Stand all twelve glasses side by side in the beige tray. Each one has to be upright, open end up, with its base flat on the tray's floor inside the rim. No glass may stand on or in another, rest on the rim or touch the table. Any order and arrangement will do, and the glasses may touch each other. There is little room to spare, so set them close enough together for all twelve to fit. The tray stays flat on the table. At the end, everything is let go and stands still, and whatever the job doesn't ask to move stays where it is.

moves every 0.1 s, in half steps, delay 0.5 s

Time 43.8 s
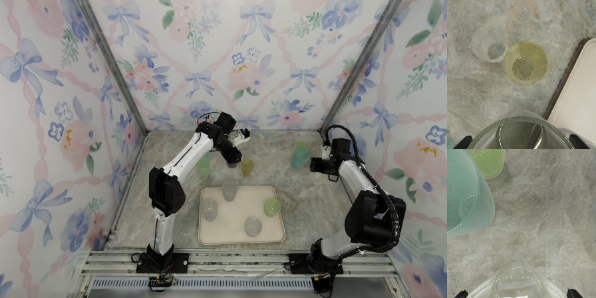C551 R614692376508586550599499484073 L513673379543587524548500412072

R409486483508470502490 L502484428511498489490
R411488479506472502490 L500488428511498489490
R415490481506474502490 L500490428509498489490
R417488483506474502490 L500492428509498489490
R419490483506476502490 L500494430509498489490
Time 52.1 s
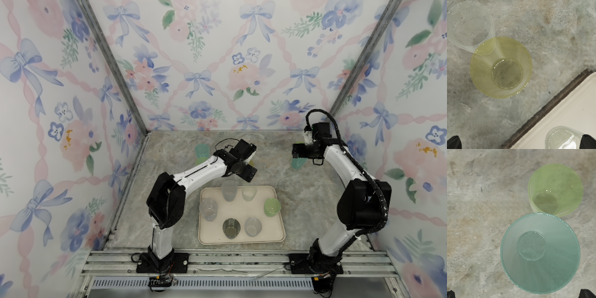C551 R598684394502585553600500496092 L526689373534584543578501437091

R516488499500506498500 L496518526494492504500
R514490499 L499518520494494502500
R512492499 L503516518494496502500
R506496500 L505516520494496502500
L507518522494496502500
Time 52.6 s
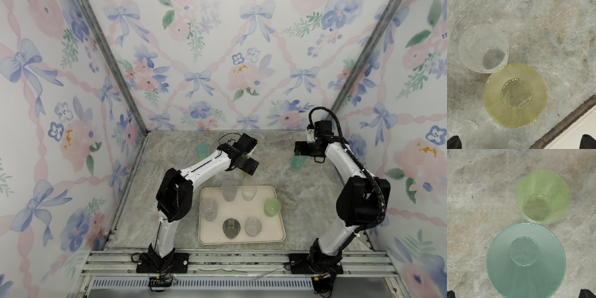C551 R600683396503585553600501493092 L528689381532583545581500441091

L505520518494496502500
L501520512492496502500
L496518508492496502500
L496516508494496502500
L496516506494498502500
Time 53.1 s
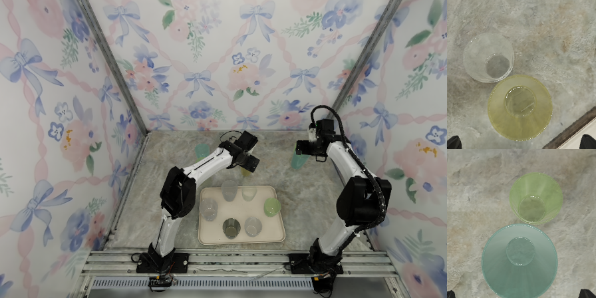C551 R602682396504585553600500491092 L529689385531583546582500443091

L496518506494498502500
L496516504
L498510502
hold
L504498498
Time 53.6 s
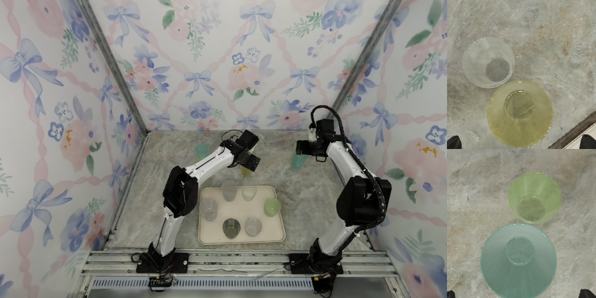C551 R602682396505585553600500491092 L529690386531584545583500444091

L504498498
hold
hold
R502504530510500499500 L519506519508500494500
R506508560518500499500 L534512540515500487500
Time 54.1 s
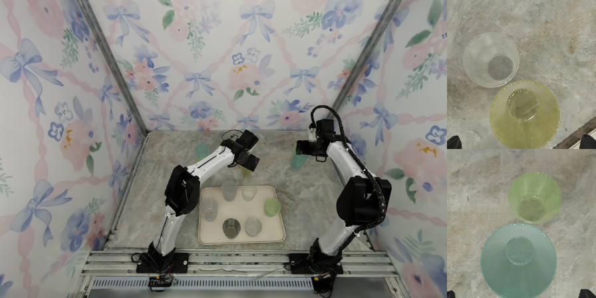C551 R602682396505585553600500491092 L529692387529585544583500445091

R503506558518500499500 L534510538513500487500
R503524546510500499500 L526532529508500494500
R502536530502500500500 L515548517500500500500
R501558518492500500500 L507566510494500504500
R500578508484500501500 L500584502490500509500
R500558502486500501500 L500562500492500506500
R500528502 L500534500
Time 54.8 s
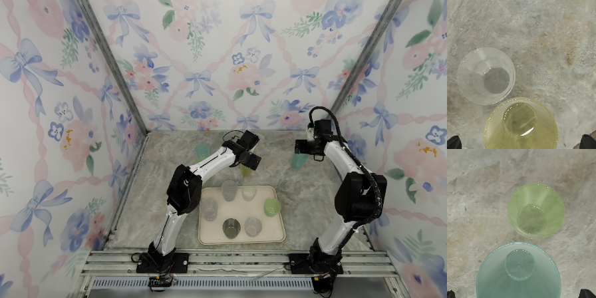C551 R603685401505583555600500491092 L532694390532583546583499445091

L500512502
R500492502 L500504502
R500494502 L500504502
R500494500 L500506502
R500496500 L498506500
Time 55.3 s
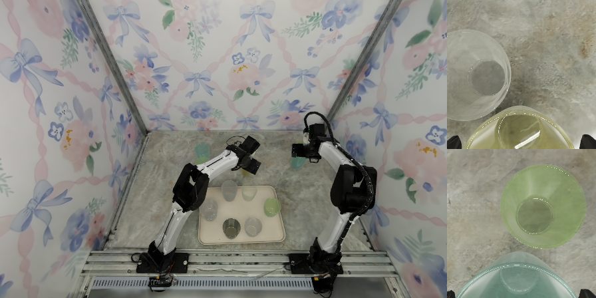C551 R603698403504587548600500491092 L533706390529586542583499444091

R500496500 L498508498
R500496500 L496506498
R498496500502500500479 L498502500500500502474
R498496500502500500479 L498500500500500502474
R498478498502500500460 L498480500500500500460
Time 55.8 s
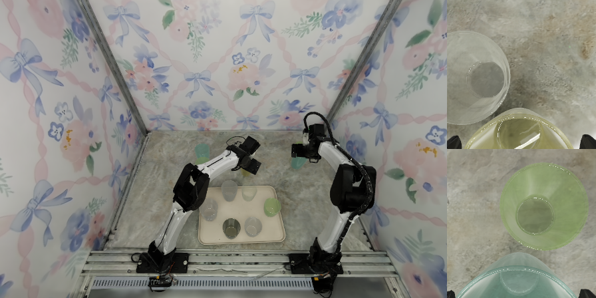C551 R603698403504587548600500491092 L533707391529586542583499444091

R496458498504498500460 L498460500500500500460
R481424485506494502460 L498422500500500500460
R467392476510490501460 L498384500502500500460
R458390462510486501490 L500368500
R449400457510482501490 L494382492
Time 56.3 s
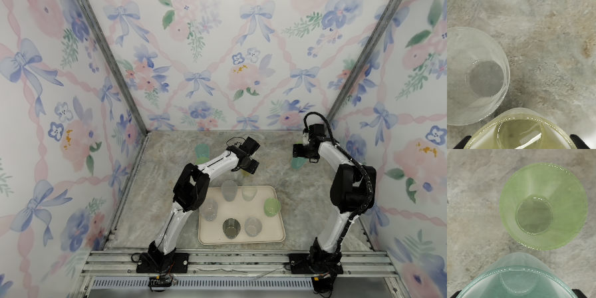C551 R603698403505587548600500491078 L533708391529586542583499444072

R454432463506482502490 L487422485494500506490
R456458461500482502490 L480444469492500506490
R455474459498482502490 L475456455492500506490
R451474455498480502490 L471446446494500504490
R460476462500482504490 L477438457
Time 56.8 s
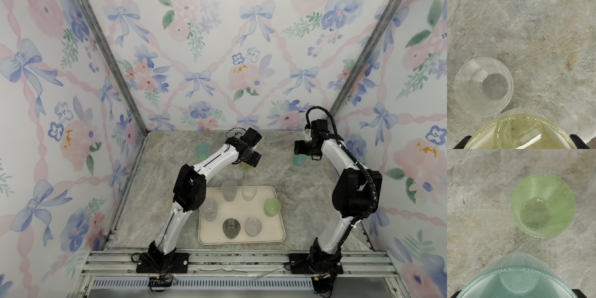C551 R601687400504586551600500493078 L534691392531584545583499445072

R453478453500480504490 L471422446506500496490
R447484443498478504490 L466420430508502494490
R434486432496474502490 L459432414508502494490
R426480428498470502490 L465430420514500491490
R428482428500470502490 L468436428515500489490
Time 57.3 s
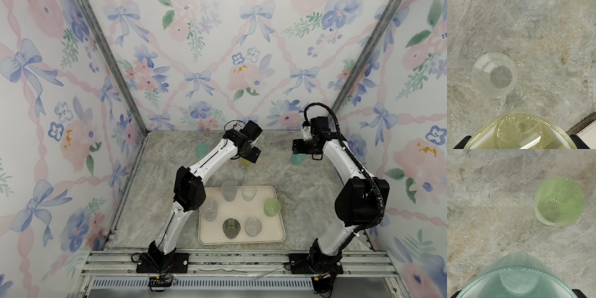C551 R594678395500585553600499500078 L531683389528586542584499445072

R432486426498470504490 L466444432514498491490
R434492428496472504490 L464450434514498491490
R434492430496472502490 L462454432514498491490
R432494428496470502490 L462456430512498491490
R432496426496470502490 L462456430512498491490
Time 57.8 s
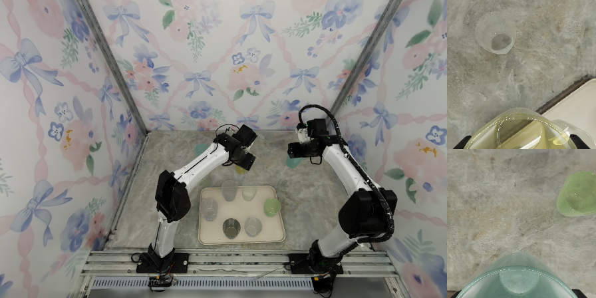C551 R585674386494584553599499512078 L522677374528588540583499444072

R436496426496472502490 L462458430512498491490
R436496426496472502490 L460464428510498493490
R438496428496472502490 L458466428508498494490
R440498427496472502490 L458468428508496494490
R442498427496474502490 L453474425506496496490
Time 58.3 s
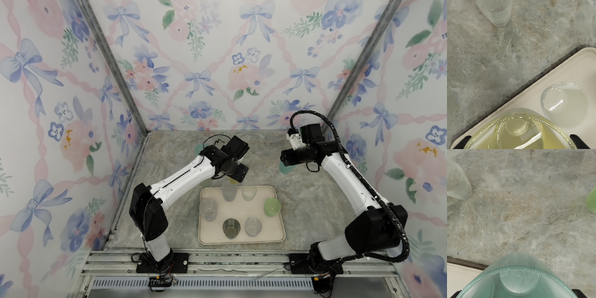C551 R573670375486584552596499527078 L514674359529586541583498444072

R444498427496474500490 L451478423504496498490
R446498429496476500490 L447482423
R448500431496478498490 L445484423
R452502433496480496490 L443486421
R454504435496480496490 L443488421502496500490
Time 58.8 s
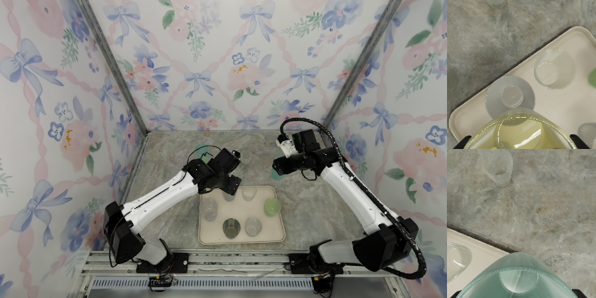C551 R560666364477583550590499543078 L506670344533584543583497444072

R454506437496482498490 L441492423
R454506437498482498490 L440498425500494502490
R452512437498480498490 L442510429500494502490
R452520437496480498490 L442524433500492504490
R454534441496482498490 L451548453500492504490
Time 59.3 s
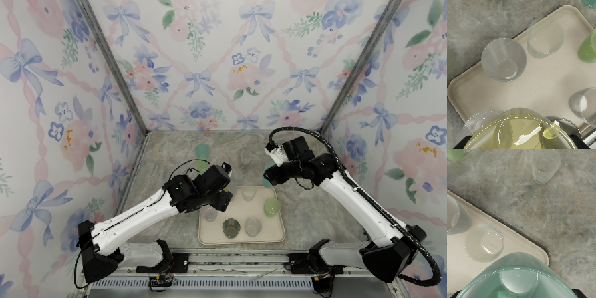C551 R548664352469583546582499558078 L499668328535583544582495443072

R455542445498484498490 L462562474502490504490
R461556458500488500490 L478574495502490504490
R466560474502492504490 L494574506506492500490
R477568491502496506490 L507570510508494496490
R482570501504498508490 L513566511510496491490
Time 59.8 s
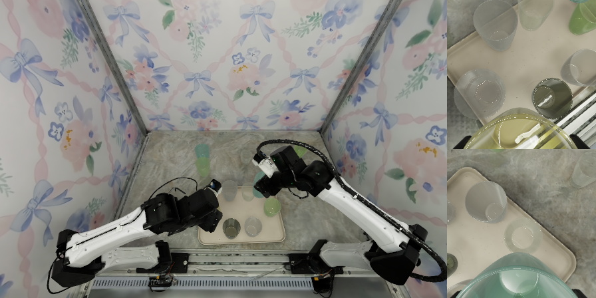C551 R537664340462583540571499570078 L490669312538582542581493441072

R484544505506500508490 L515534511509498489490
R482540505506500508490 L515528513509498489490
R482534507507500510490 L517524513509498489490
R486546505504500506490 L511534509508498494490
R490536503 L509522510508500496490
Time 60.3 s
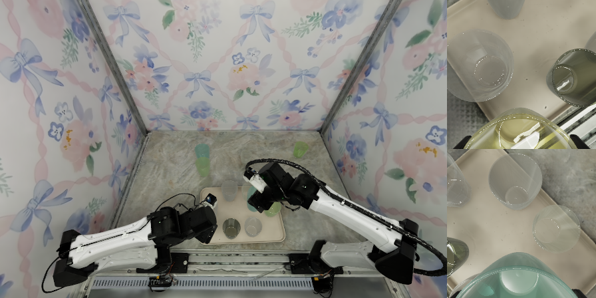C551 R531677332462586534565499576078 L485688309531586541583496444072

R490528503 L509514510506498496490
R490528503500498504490 L507512510506498498490
R492534498 L504516506
R494534498 L502516506504500502490
R494534498496498500490 L500514506
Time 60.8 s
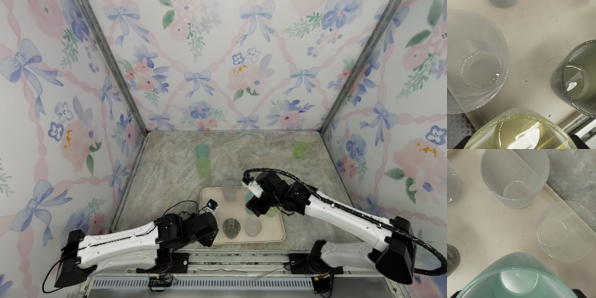C551 R530686333461585535566499575078 L486698309533585542583495445072

R496534498 L502512506504500502490
R496534498 L500512504
R496534496496498498490 L500512504502500504490
R496526496 L500506504
R496522496 L500502504
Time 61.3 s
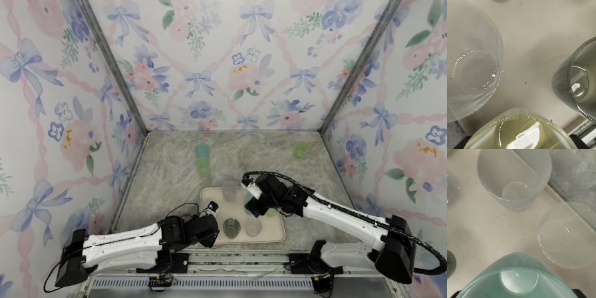C551 R530690333460585536566499575078 L487702310534584542583494445072

R498518494 L500498504
R498516494 L498498504
R498518494 L498498504
R500518494 L498498504
R500516494 L496500504
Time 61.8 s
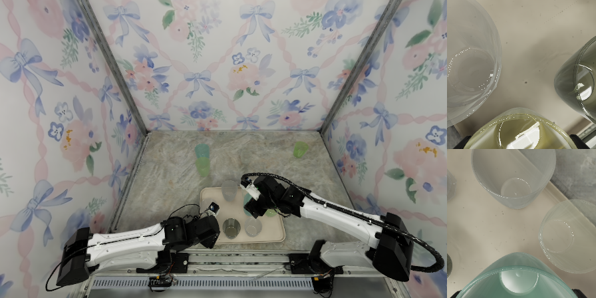C551 R529693334461585535566499575078 L488705310533585542583495445072

R500510496 L498498504
R498504498
hold
hold
hold
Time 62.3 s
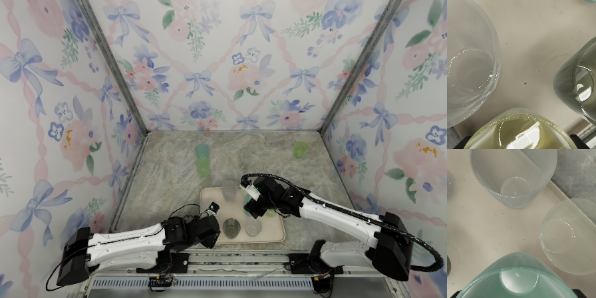C551 R529694333461585535566499575078 L488705310533585542583495445072

hold
hold
hold
R500510498498500496490 L496510498498500504490
R502520498496500494490 L492520498497500510490
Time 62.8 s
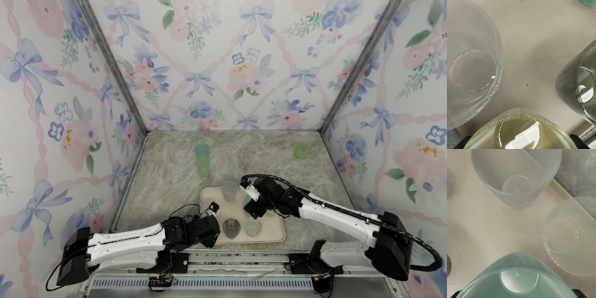C551 R529695333461585534565500576078 L488705310532584543583496445072

R502518498496500494514 L494520498497500510514
R502510500498500496513 L494514498496500506514
R500486500500500500512 L496488498500498500513
R502468500 L498466498
R504432498502500502500 L496426498
R504396498502500504500 L498388498500498496500
R505394510502502504500 L492382504
R513412515498504498500 L480402507496496502500
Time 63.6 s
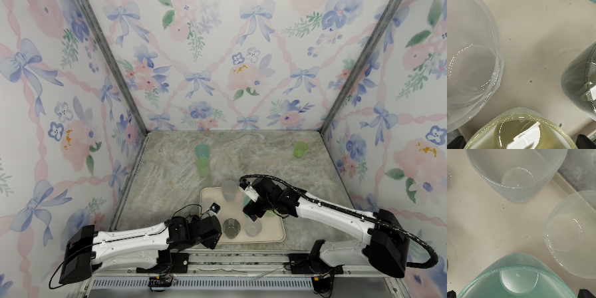C551 R529697333463587532565500576090 L487707310529586542583499444085

R518452531494508494500 L469440524493496510500
R521476547492510492500 L468460542489496513500
R515498559494510492500 L473478558489498511500
R512502565496508494500 L482484561488502507500
R506500568498506498494 L490488563490506503507
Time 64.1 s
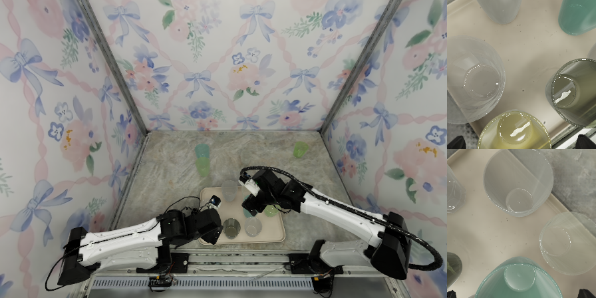C551 R527684335460585535565500576090 L489691312533584544584496445085

R502498574502508500494 L498486566494508498507
R501496578504508502500 L504484572496508494500
R497494580506508504500 L506482576498506492500
R497492584506508504500 L509480580500506492500
R495492584506508504500 L509480582500504492500
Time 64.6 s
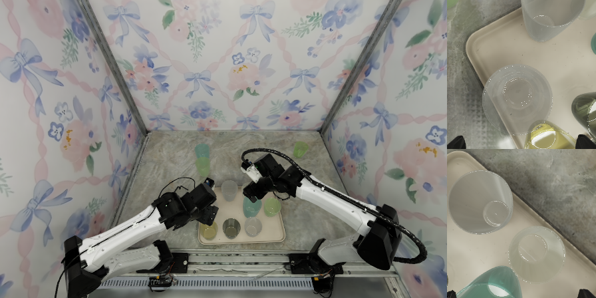C551 R530683346465587535572501569089 L482684325521587544589501455086

R495494586506508504500 L509480584502504492500
R497496584506510504500 L507480586502502492500
R499496584506510502500 L505480586502502492500
R499496586506510502500 L503480588502500492500
R501494588506510502500 L503480588502500492500
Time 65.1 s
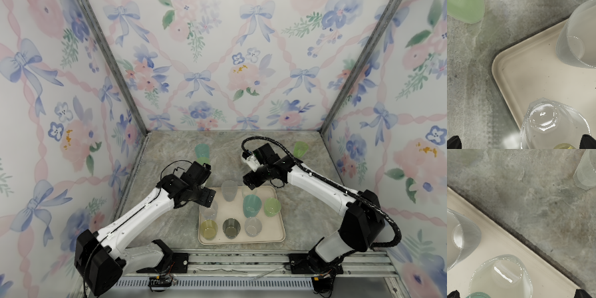C551 R531686361469588536578501563085 L478685341517590541591502459091

R503496588506512502500 L503482586500498492500
R505498586506512500500 L503484586500498492500
R505498580506512500500 L503486582500498492500
R506494560504510500500 L503488556500500492500
R509494554504510498500 L505492544500500492500
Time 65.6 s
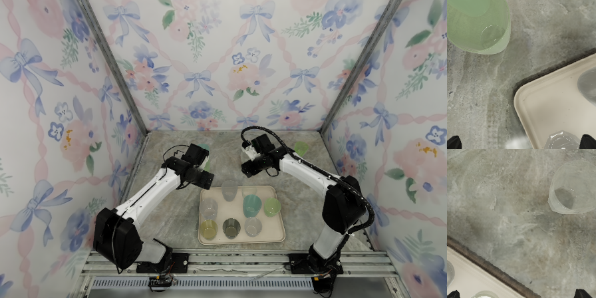C551 R531690377471587540582501557085 L475685358514590541593502463091

R509492550504510498500 L506492538500502492500
R511494547504510498500 L506494542498500492500
R512498539502510496500 L506496538498500492500
R514498527500510496500 L509496523498502494500
R511496523500508496500 L509498514498502494500
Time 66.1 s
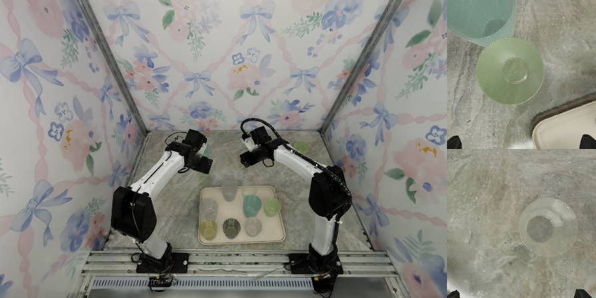C551 R531692391473586543586501552085 L472684374512590541594502467091

R509496519500508496500 L511500511498502494500
R509496521500508496500 L509504514
R509498521500508496500 L509506514
R509500521498506496500 L509504516500502494500
R511498519498506496500 L511502517502502494500
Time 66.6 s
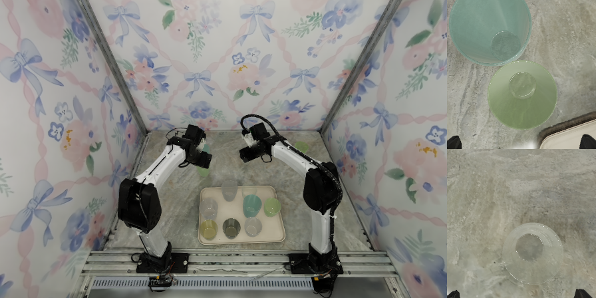C551 R531693399474585545587501549085 L471685381512591541595502469091

R513498513498506496500 L511498515504502494500
R514496507498506496500 L511494513504502494500
R512494503500506496500 L511490509504502494500
R512494503500504496500 L510492507502502494500
R512494503500504496500 L510492505500502494500
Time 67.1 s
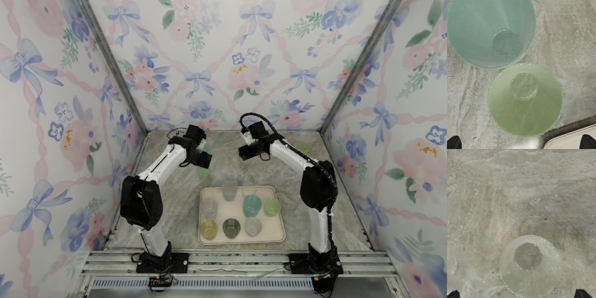C551 R530693402474585546588501548085 L471688383511591539595502469091

R512494503500504496500 L510494505500502494500
R510494503 L510494505
R506496504 L508496502
R504498502 L504496500
hold
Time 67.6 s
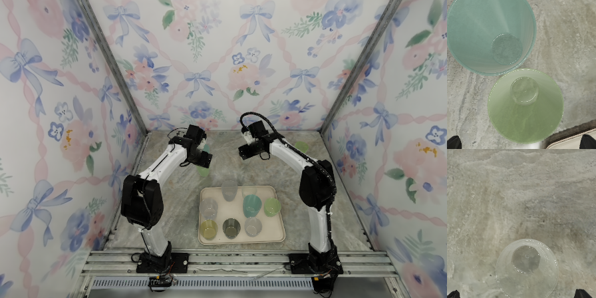C551 R530694403474585546588502547085 L471688384511591540595502469091

R500504498
hold
hold
L500502498
hold
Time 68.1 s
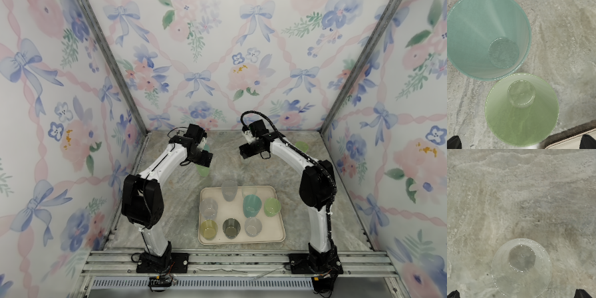C551 R532692403476585546589500546085 L472687385513591540595500468091

hold
hold
hold
R490504527508500504500 L507512522506500498500
R479508551516500507500 L515524543510500497500
R481530551512500505500 L515546543506500500500
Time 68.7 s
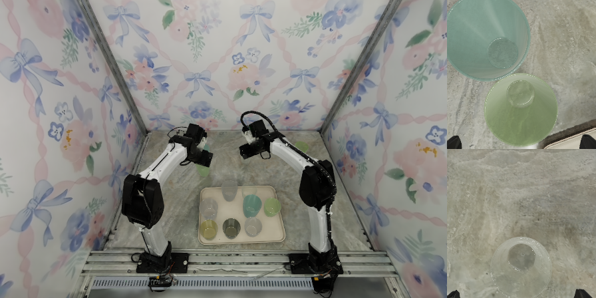C551 R532693403476586546589500546085 L472687385513591540595500468091

R486546539506500504500 L512560533498500500500
R495560518498500498500 L507564516492500502500
R498568506492500496500 L502566504488500505500
R500552502494500496500 L502550500490500503500
R500530502 L500530500
R500508504 L502512500
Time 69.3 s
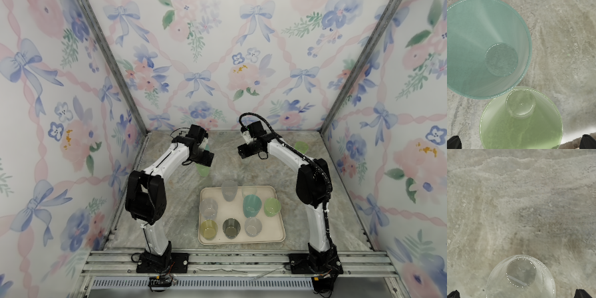C551 R530698407475585547589500546085 L473693388513591540595500468091

R500498504
R500498504
hold
L500504502
L500504500
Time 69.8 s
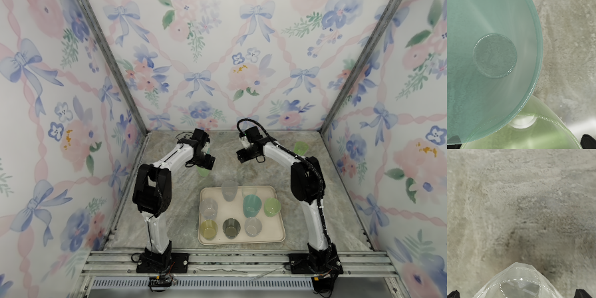C551 R530709408478588543589500545085 L474703389511594533595500468091

L500504498
R502502496498500498471 L500506496498500502477
R502502496498500498471 L500506494498500502477
R502480498500500500460 L500494494498500502460
R502458496500500500460 L498482494500500500460
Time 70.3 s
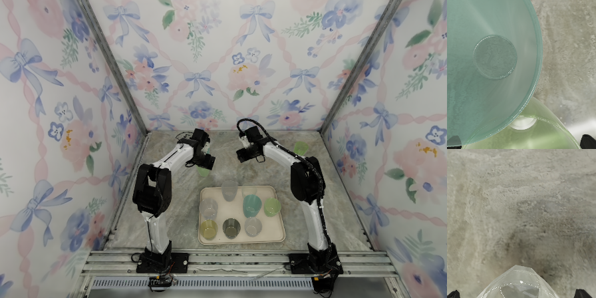C551 R530708409477587544589500545085 L474703389512593534595500468091

R503418490504500502460 L501448486502502500460
R507378486506500504460 L505416478506504500460
R514372467510504503490 L510402463506506498490
R519370451514506505490 L514390459510508497490
R528400430512510505490 L521398451512512497490
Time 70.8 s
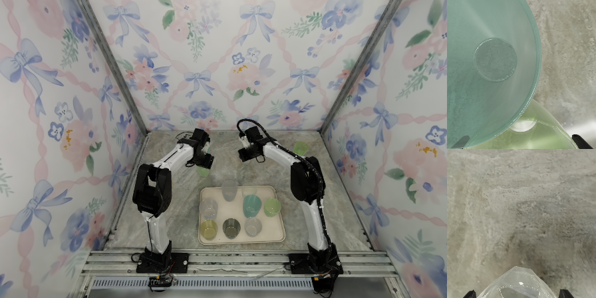C551 R530709409477587544589500545062 L474702390512593534595500468076

R531440418508510504490 L525418444510514497490
R529472420506512504490 L522440437506514498490
R524482424508510504490 L518460429504516498490
R520476431510510505490 L518476425502516498490
R518468435514510507490 L518478427502518498490
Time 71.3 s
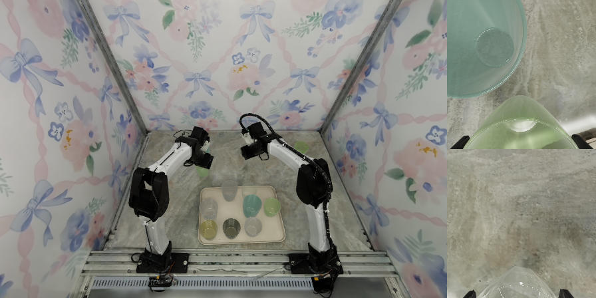C551 R533697403478587545590500544062 L474695385512594533594500467076

R518464439517512509490 L520478431504518498490
R520470437515512509490 L522480433506518498490
R520474437514512507490 L520486433508516498490
R522478435512512507490 L522490437508516498490
R522484433512512507490 L521498445510514497490
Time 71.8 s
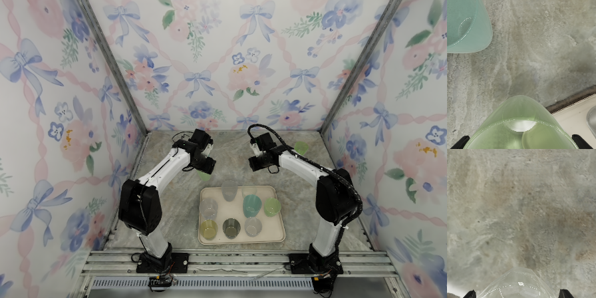C551 R542697384483588544593499538062 L478688373516593534591499459076

R522486435510512507490 L519504455510512497490
R512484461510510505490 L512500473510508497490
R508492469510508505490 L509506487510506495490
R506500474508508504490 L510510497512504495490
R508506471506506504490 L510512497510504495490
